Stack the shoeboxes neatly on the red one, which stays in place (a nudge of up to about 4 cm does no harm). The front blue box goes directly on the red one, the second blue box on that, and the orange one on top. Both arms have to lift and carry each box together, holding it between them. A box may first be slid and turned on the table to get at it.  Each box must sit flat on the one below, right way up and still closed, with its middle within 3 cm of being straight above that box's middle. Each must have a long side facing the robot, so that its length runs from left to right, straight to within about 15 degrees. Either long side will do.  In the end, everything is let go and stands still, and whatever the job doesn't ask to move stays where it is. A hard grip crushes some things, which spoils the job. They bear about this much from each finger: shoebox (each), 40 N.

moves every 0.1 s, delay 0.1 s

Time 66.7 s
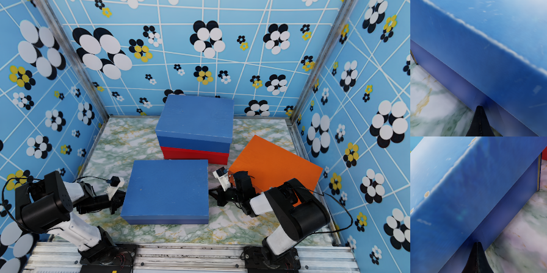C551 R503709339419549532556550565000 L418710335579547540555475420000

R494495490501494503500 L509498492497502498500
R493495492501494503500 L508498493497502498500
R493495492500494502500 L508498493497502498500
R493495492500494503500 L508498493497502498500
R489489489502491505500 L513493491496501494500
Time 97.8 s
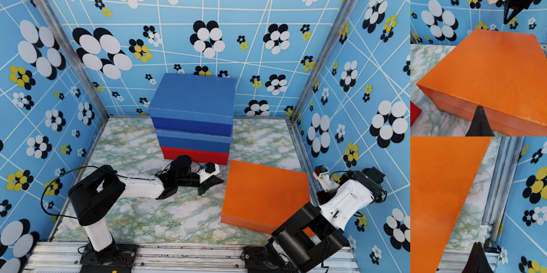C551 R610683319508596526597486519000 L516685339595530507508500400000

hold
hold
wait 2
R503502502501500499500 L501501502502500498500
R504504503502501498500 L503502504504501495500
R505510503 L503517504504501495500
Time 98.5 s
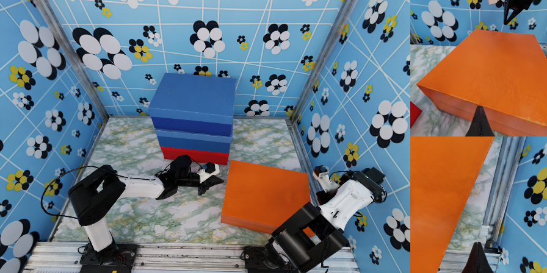C551 R609684319508596526597487519000 L516684339596529508508501400000

R505516503 L503535504503500497500
R505514503 L502543501
R506515504502501497500 L501546500
R506517504502501497500 L501541500500501500500
R505515503 L502532501
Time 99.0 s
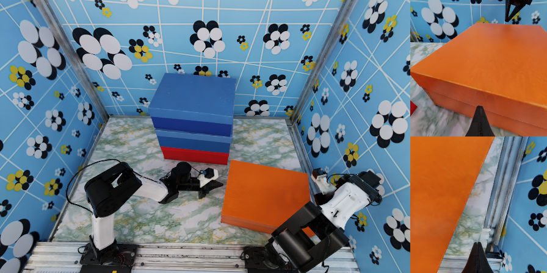C551 R609689319508596527597487519000 L516695340596526509508502400000

R504518503 L500534500499500501500
R504522503501502499500 L501535500498499502500
R495521502500502501500 L504533499497499503500
R488516502500502502500 L508532497496499504500
R479508504500501504500 L514518493498502502500
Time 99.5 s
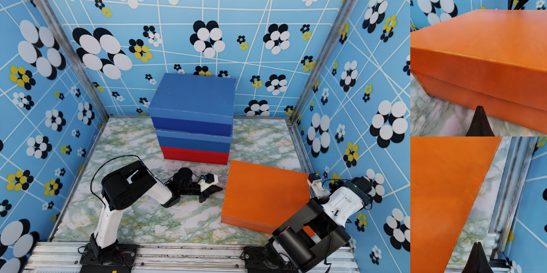C551 R608697318507596526598488518000 L516706340596528509509501400000

R472503505501499506500 L520506490500504499500
R466500504502497511500 L522496484502508496500
R458503502503496516500 L520493481502510495500
R449505505507492518500 L511493481503511495500
R440505510511488519500 L505491480504512494500
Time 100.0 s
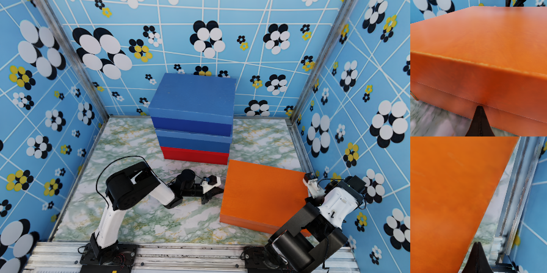C551 R605698320506596528598488518000 L519707339596528508508501400000

R429503514517484521500 L493492482504512494500
R420503516519480523500 L484492482504512495500
R427504511515482524500 L491492480503512495500
R425503509514481525500 L489491480503512496500
R424502508515480527500 L487490479503512496500
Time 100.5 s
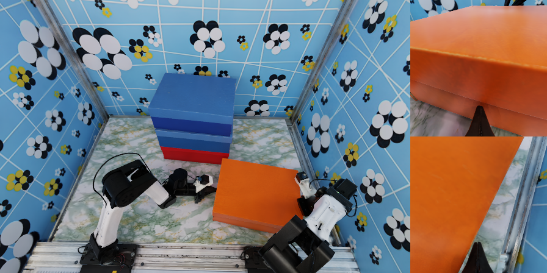C551 R596697324503589545595484526000 L510708341596527508508502400000

R417501508517478529500 L479491479503512496500
R427501504512481527500 L489490479503512496500
R428500503512481527500 L489490480503512496500
R430498502512481528500 L486491479503512496500
R426496503514479530500 L479493478502512497500
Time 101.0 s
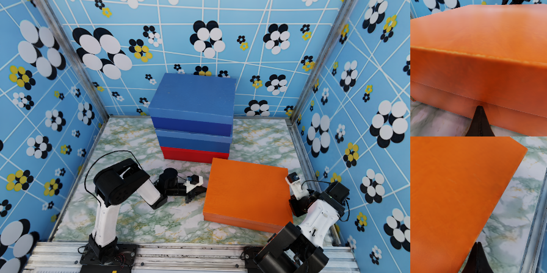C551 R585697328488581557592488537000 L500709341596528509508502400000

R429498503513477529500 L474495479501512497500
R434500504513477528500 L471497480501511498500
R446500502509482523500 L483496481501511497500
R453507502507483521500 L481498483500510498500
R457513503506483519500 L477499485500508499500
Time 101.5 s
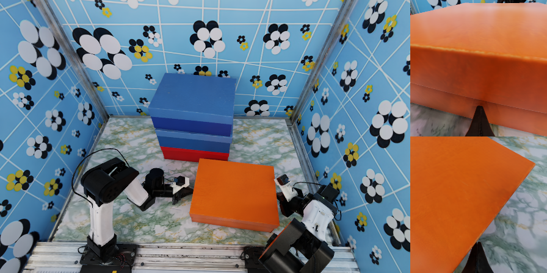C551 R572698331463569562584497554000 L486709339596529508508501400000

R449519503505480523500 L469500484499508499500
R447520503504480525500 L468500484498508499500
R450516502503481524500 L471500484498508498500
R455510504504482523500 L473501483498508498500
R458503502501483523500 L476500482498508497500
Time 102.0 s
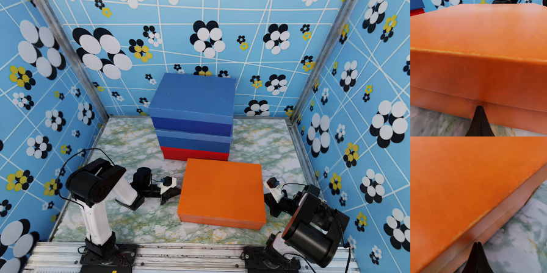C551 R556708333432553550567517572000 L472709339595528508508502400000

R459498500498484523500 L479498483498508497500
R463489495496488522500 L491493483499510495500
R465484489493492523500 L501490482500512494500
R469482485492496521500 L509490480499513493500
R469481482491497521500 L513489480499514493500
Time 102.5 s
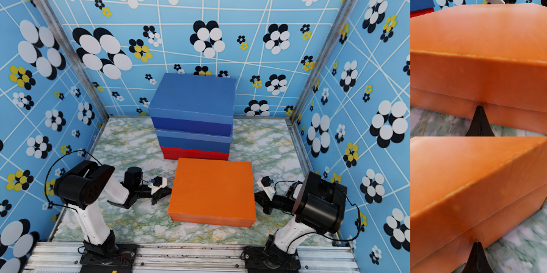C551 R549710335420544541554525580000 L465709339595528510510503401000

R470478482491497520500 L513488479497514494500
R470475482490497521500 L513486478496513494500
R470467483491497521500 L513478478496514494500
R471458484491498521500 L513469479498514493500
R472459485493498521500 L514469481500514492500
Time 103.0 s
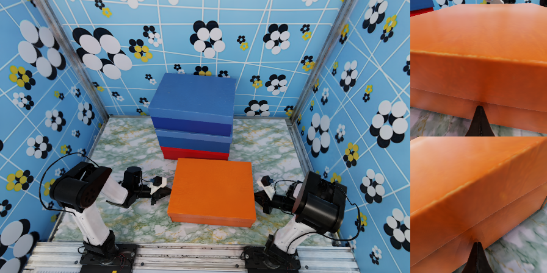C551 R548709335419544540554526580000 L464707338595529509510501400000

R472464485493498520500 L514473483501514492500
R473471485492497520500 L515480485501514492500
R473474485492497519500 L515480486502514492500
R473475486493497519500 L515478487503514492500
R473476485493497519500 L515478487503514492500
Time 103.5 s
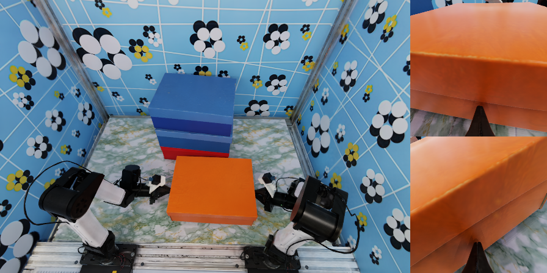C551 R548704336419542541554526580000 L464703338595529509509502400000

R473477485493497519500 L515479487503513492500
R473478485493497519500 L515481487503513492500
R473478485493497519500 L515482487502514492500
R473478485493497519500 L515482487503514492500
R473479485493497519500 L515482487503514492500
R473479485493497519500 L515482487503513492500
R473479485493497519500 L515482487503513492500
R472473483491498520500 L515478488501512492500
R471468481489498522500 L515473489500510491500
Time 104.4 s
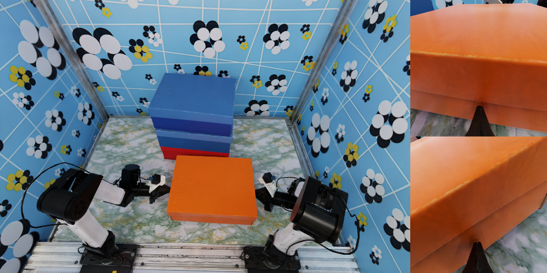C551 R548703336419542541554525580000 L464702338595528509509502400000

R470456481487498523500 L514464487498508490500
R470447481486499525500 L513457485496507489500
R469435482486500526500 L510450481494506489500
R468427483487500526500 L508447479493506489500
R465422484488500526500 L505446478492506489500
